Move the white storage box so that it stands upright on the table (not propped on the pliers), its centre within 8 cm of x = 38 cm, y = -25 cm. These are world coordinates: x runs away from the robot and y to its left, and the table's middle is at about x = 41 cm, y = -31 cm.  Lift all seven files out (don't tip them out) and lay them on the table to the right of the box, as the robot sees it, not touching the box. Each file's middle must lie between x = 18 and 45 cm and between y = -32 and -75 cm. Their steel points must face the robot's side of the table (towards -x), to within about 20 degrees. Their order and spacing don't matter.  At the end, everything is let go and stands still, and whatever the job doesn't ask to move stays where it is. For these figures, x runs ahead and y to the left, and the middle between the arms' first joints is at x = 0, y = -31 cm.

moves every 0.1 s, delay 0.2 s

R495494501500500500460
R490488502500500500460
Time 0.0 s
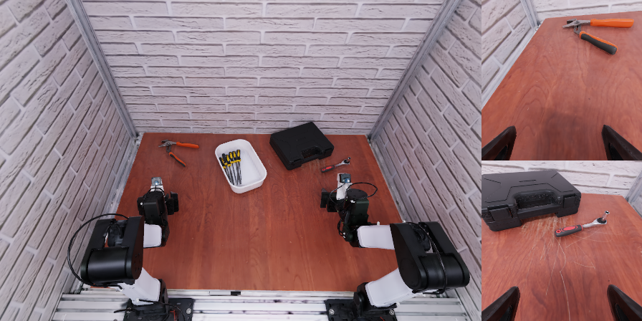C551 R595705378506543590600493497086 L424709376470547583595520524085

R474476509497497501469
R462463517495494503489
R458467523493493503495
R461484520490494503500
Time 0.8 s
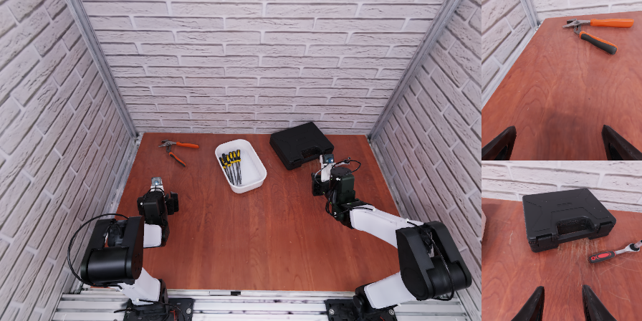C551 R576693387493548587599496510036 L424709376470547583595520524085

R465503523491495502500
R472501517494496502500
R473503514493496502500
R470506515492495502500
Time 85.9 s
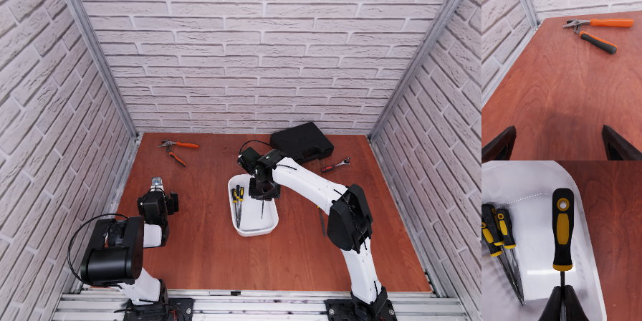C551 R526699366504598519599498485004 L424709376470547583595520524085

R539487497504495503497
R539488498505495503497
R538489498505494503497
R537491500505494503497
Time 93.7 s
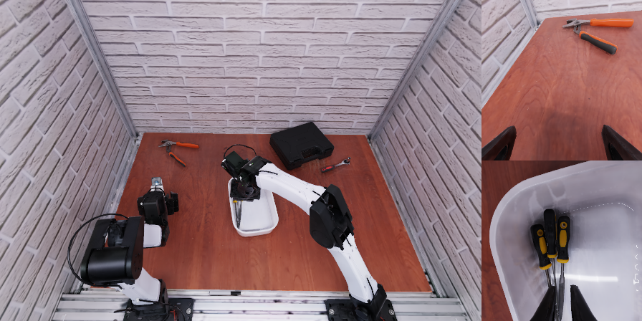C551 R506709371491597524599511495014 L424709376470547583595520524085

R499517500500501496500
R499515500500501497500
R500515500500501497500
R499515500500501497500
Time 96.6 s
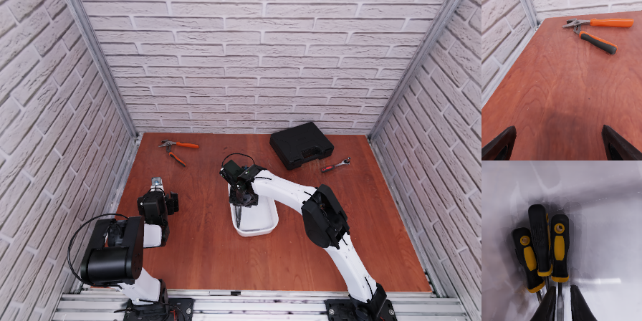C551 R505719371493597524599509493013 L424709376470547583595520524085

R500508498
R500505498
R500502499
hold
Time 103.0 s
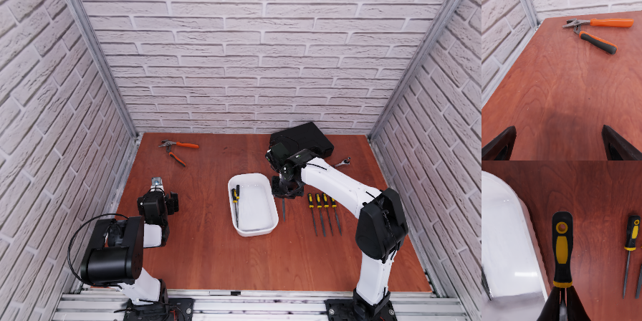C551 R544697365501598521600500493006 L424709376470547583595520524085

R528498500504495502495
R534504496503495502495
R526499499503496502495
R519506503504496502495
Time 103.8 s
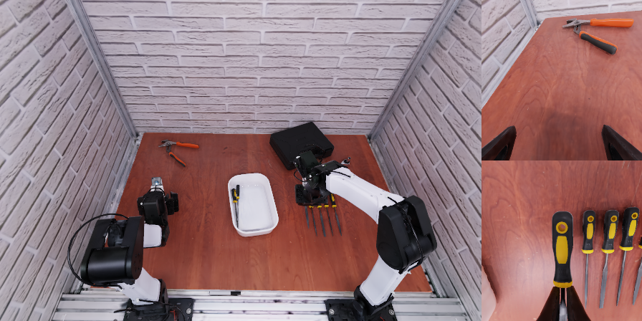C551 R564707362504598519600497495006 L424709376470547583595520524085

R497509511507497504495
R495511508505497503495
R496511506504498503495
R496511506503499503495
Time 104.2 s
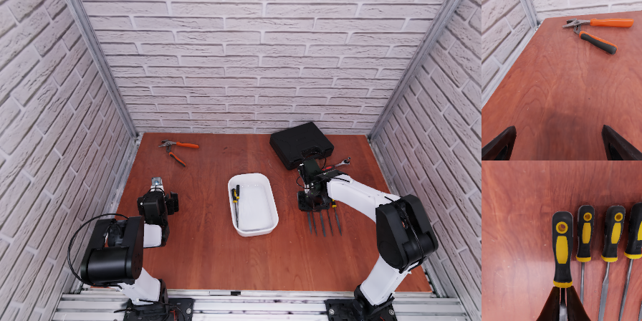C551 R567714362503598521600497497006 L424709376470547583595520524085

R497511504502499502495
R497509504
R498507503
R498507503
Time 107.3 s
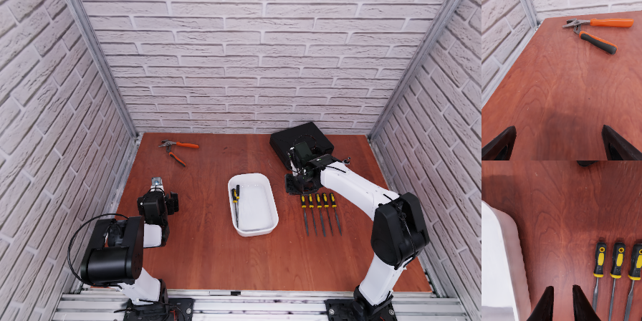C551 R550698373490595530599510502020 L425709376470547583595520524085

R467494501498503504500
R463492503500502505500
R454493505501501506500
R462495503500501505500
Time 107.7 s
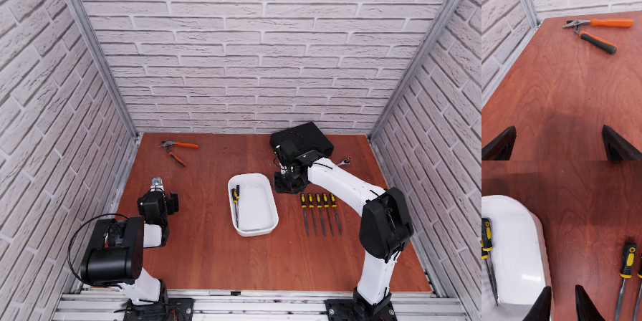C551 R540698373487595527599513501023 L425709376470547583595520524085

R462495503500501505500
R461494505501502505500
R454493507501502506500
R461494503501501505500
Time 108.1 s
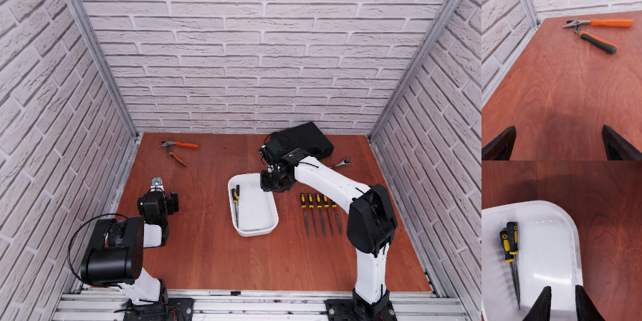C551 R528698375482595527598518502023 L425709376470547583595520524085

R465499502500501503500
R470503502
R470504504
R474505501
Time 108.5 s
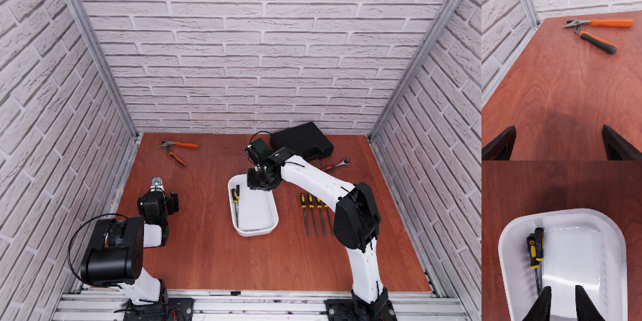C551 R516699377478593528598522503023 L425709376470547583595520524085

R480503500
R486500500
R490500501
R493502500
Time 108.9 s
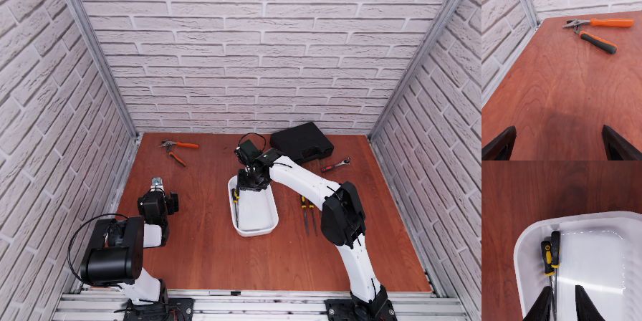C551 R508702378477594527597523503023 L425709376470547583595520524085

R494504500
R493505501
R492506501
R492506501
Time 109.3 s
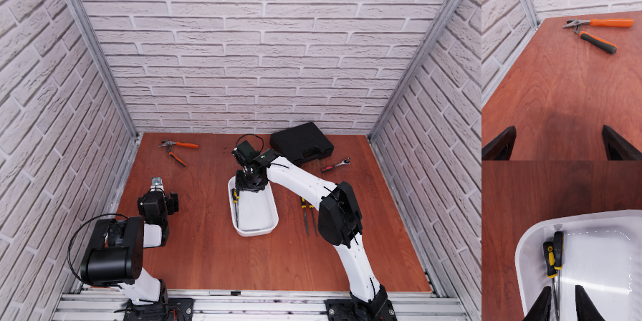C551 R507703378478594527597523502023 L425709376470547583595520524085

R493503502
R495501501
R496501501
R496501501
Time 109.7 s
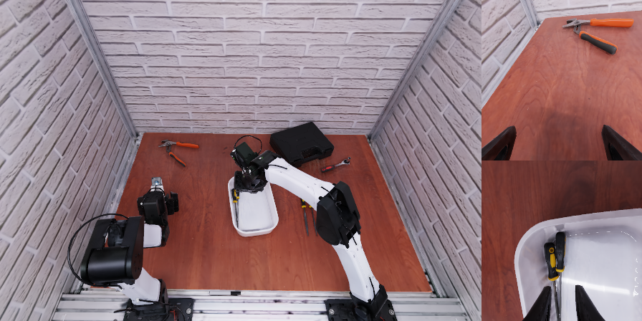C551 R506705378477594527597523502023 L425709376470547583595520524085

R497501501
R497501500
R498500501
hold
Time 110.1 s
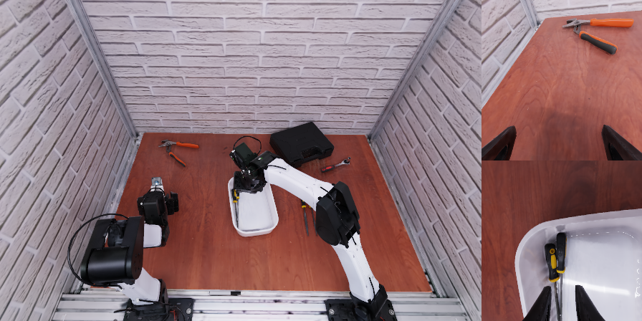C551 R505705378478594527597522502023 L425709376470547583595520524085

hold
hold
hold
hold
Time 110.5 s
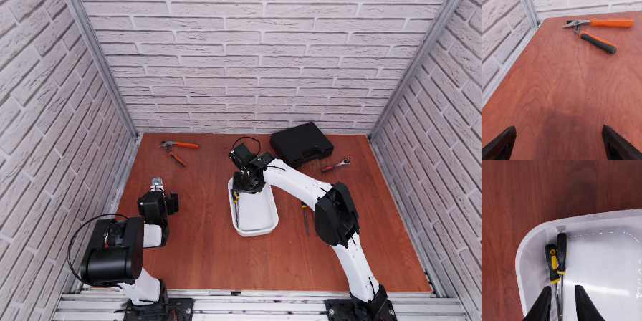C551 R505705378479594528598522501023 L425709376470547583595520524085

R498505510500501501500
R497511521
R497518527
R498521525499502501500
R502519521
R500510514
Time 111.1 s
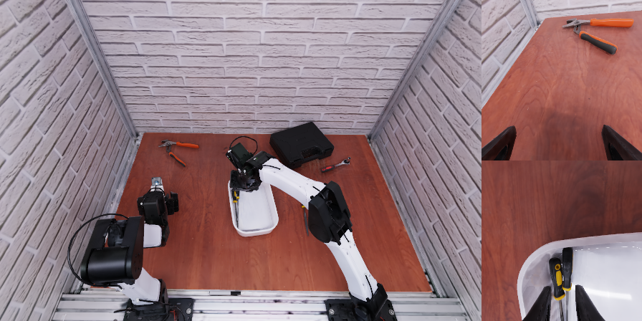C551 R502710383479593529597522500023 L425709376470547583595520524085

R498507507
R496506503
R496507503
R497508501
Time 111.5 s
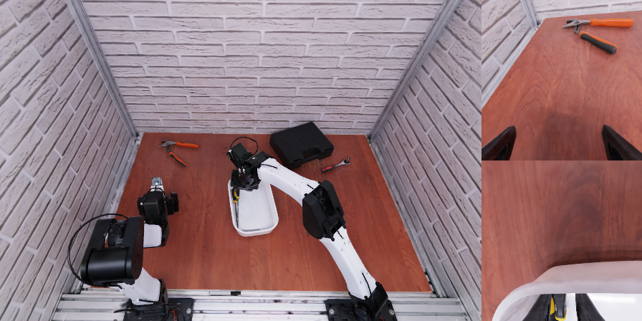C551 R503715387480594529598522498023 L425709376470547583595520524085

R498511500
R499511499
R499512499
R500513498
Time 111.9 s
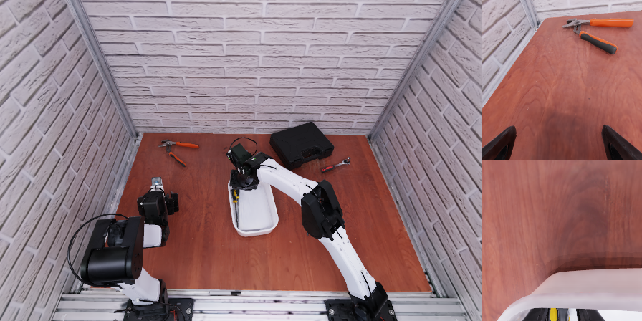C551 R502716389479593530597523498023 L425709376470547583595520524085

R501513498
R501511497
R501509497
R500507497
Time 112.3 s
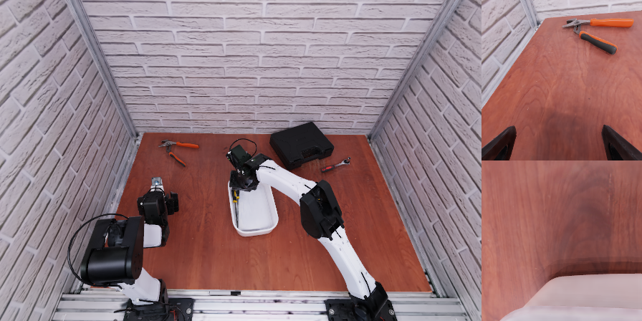C551 R502718389479593530597523498023 L425709376470547583595520524085

R500506497
R501506497
R501506497
R500505497
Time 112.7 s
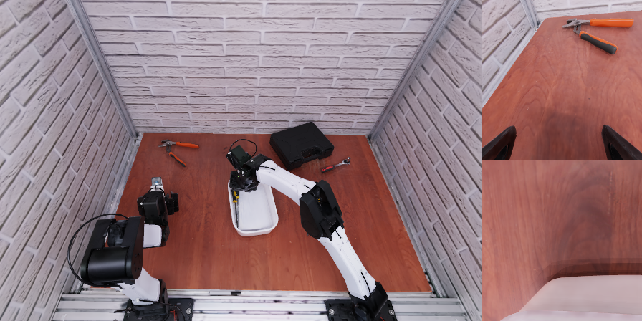C551 R502719389479593530597523498023 L425709376470547583595520524085

R500503498
hold
hold
hold
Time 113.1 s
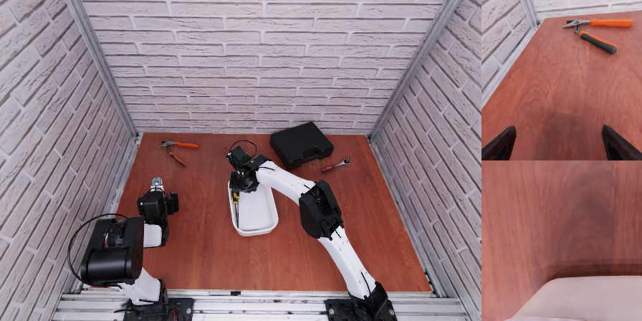C551 R501720388478593529597523498023 L425709376470547583595520524085

hold
hold
R501500500500500500477
R501500500500500500477
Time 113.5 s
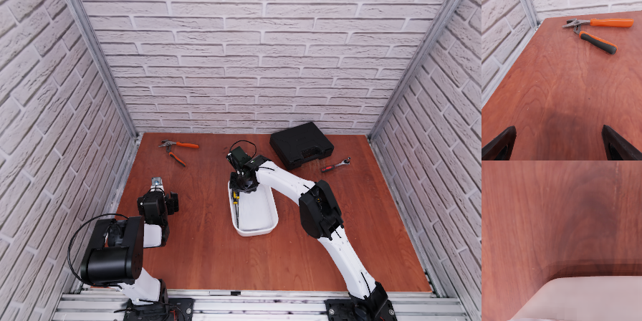C551 R501720388478593529597524499023 L425709376470547583595520524085

R501500500500500500486
R501500500500500500486
R500500499500500500486
R502493499
R504487499
R509468498
R512450495
R514433487
R512418484503500502490
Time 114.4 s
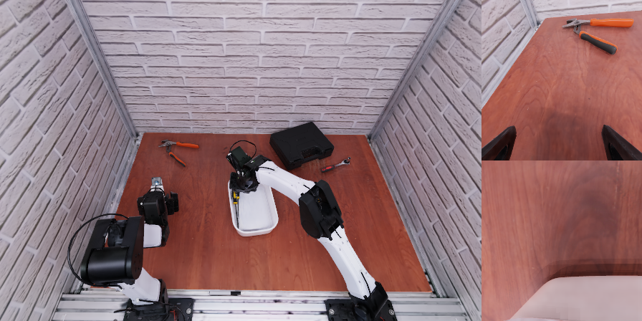C551 R502720387479594527597522499014 L425709376470547583595520524085

R507426488505500504490
R505441488505500504490
R504460487503501502490
R504476487
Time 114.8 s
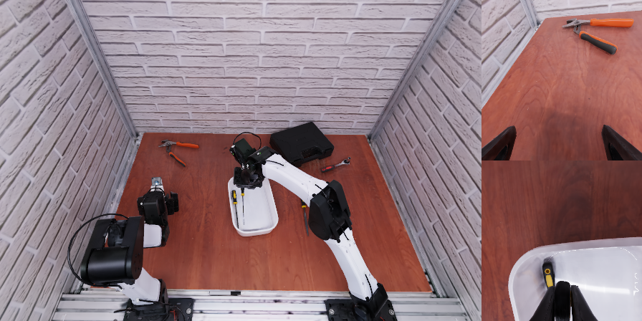C551 R506705384479594527597522499014 L425709376470547583595520524085

R502481490
R500480494
R500477497503501502490
R500476498503502502490
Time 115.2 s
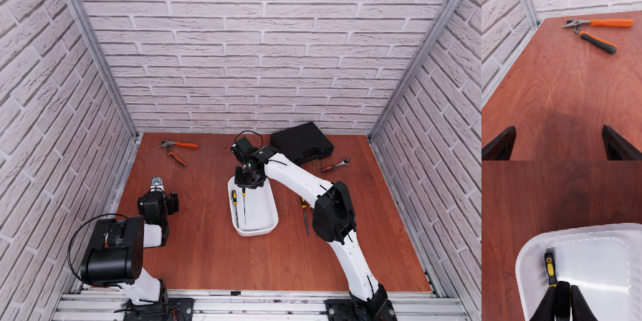C551 R507703381479594526598521500014 L425709376470547583595520524085

R500477498503502502490
R500478499503501502490
R499483501503501502490
R499490502
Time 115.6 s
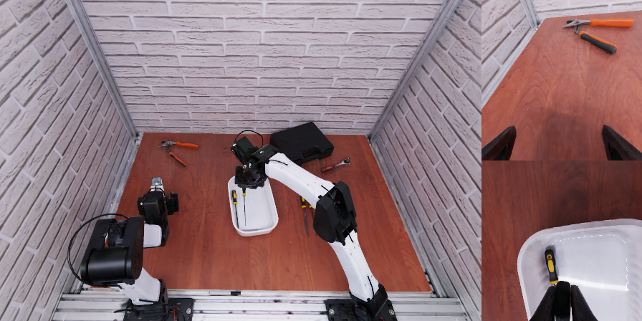C551 R507701380479594526598522499014 L425709376470547583595520524085

R499497502
hold
hold
R499501501
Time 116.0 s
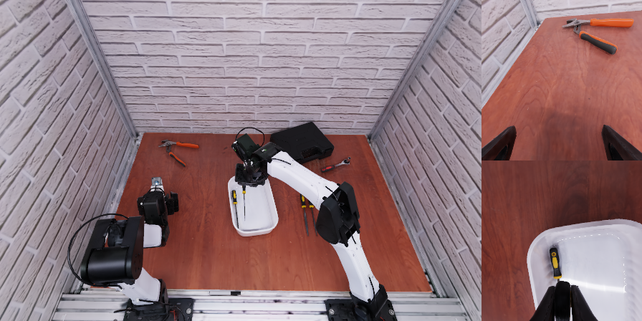C551 R507697380478593528597523499014 L425709376470547583595520524085

R499502501
R500503501
R500503500
R500503500
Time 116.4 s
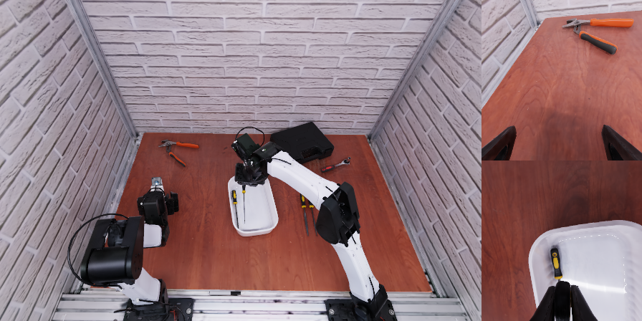C551 R507696380478593529597524499014 L425709376470547583595520524085

R500503500
R500503500
R500503500
R500503500
R500503500
R500503500
R500503500
R500503500
R509501500500500497490
R517500500500500495490
R532498500500500494490
R544494499500500493490
R551485500501500494490
R552477504503500496490
R551477503504499496490
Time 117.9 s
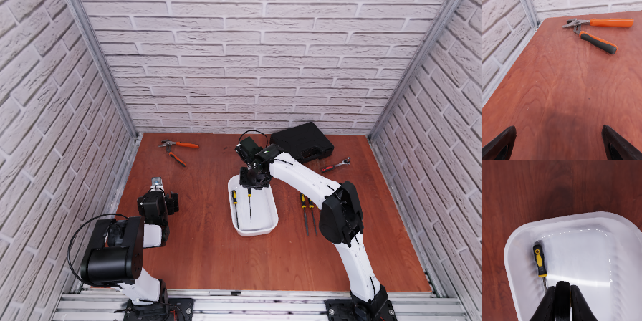C551 R514700379484595526599517498014 L425709376470547583595520524085

R550482501503498495490
R536487501502498496490
R536491501502498496490
R539493500502498496490
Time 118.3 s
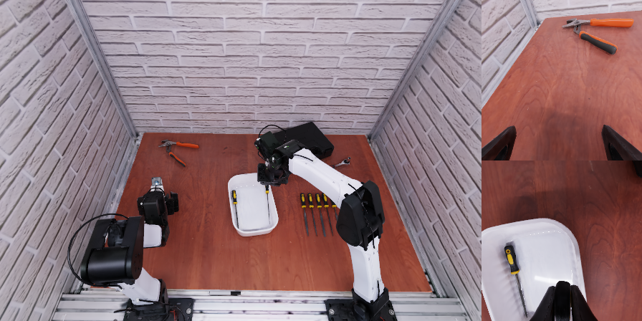C551 R530695379488596527599513496014 L425709376470547583595520524085

R547495498502498495490
R538491501503498497490
R536495503504498497490
R536501502503498497490
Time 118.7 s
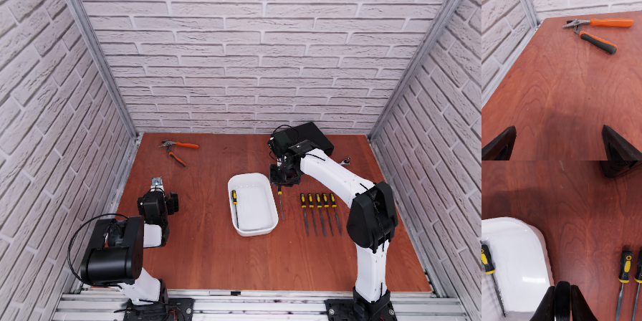C551 R541696379493596526600508496014 L425709376470547583595520524085

R541508500502498496490
R531504501502498497490
R523511504503498497490
R514520504504498497490
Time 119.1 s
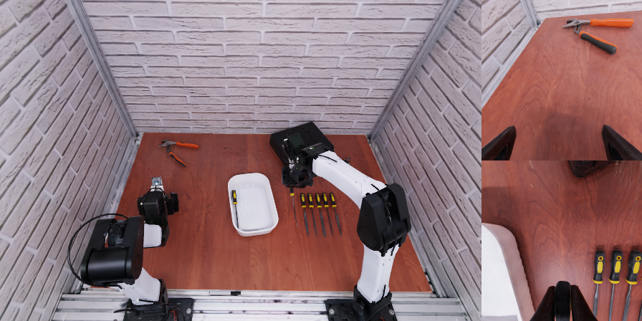C551 R553699378496597525600505496014 L425709376470547583595520524085

R512529502504498496490
R510523503503498497490
R505518506504499498490
R502517508504499500490
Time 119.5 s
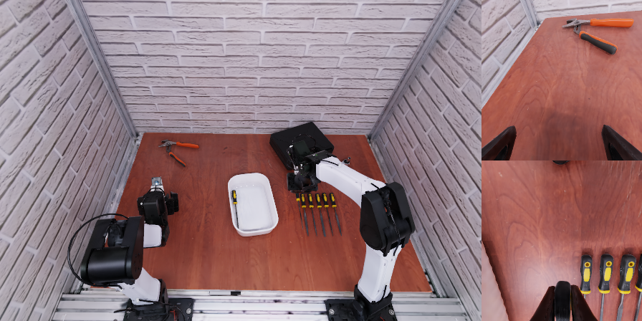C551 R558708377500597525600501497014 L425709376470547583595520524085

R503521505
R503523502
R503521502
R503518501
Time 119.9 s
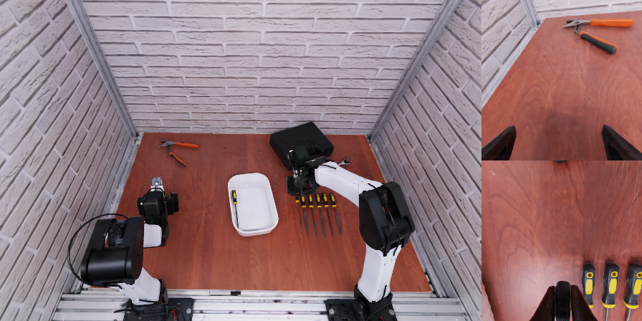C551 R558712379500596529600501497014 L425709376470547583595520524085

R503515501
R504514501
R504515500
R504517498
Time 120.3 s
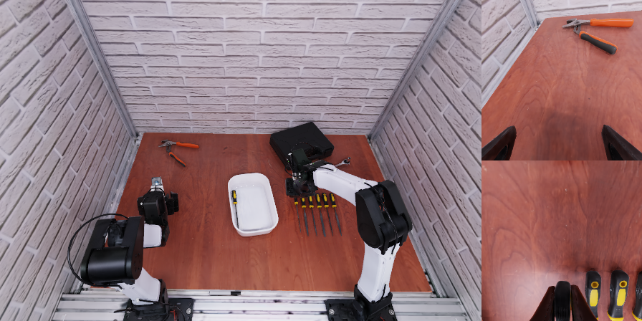C551 R558716379499596530600501497014 L425709376470547583595520524085

R505516498
R505513498
R504509499
R504508499
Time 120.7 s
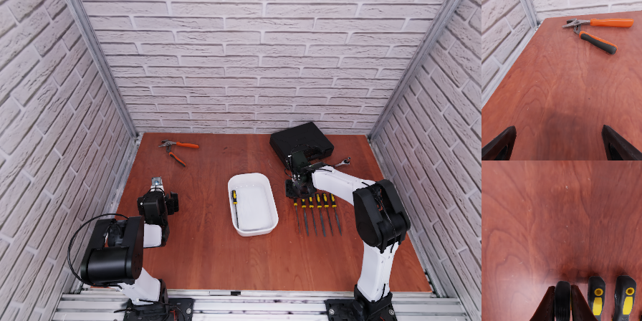C551 R558718379499595530600501497014 L425709376470547583595520524085

R505508498
R505507497
R504505498
R501502499
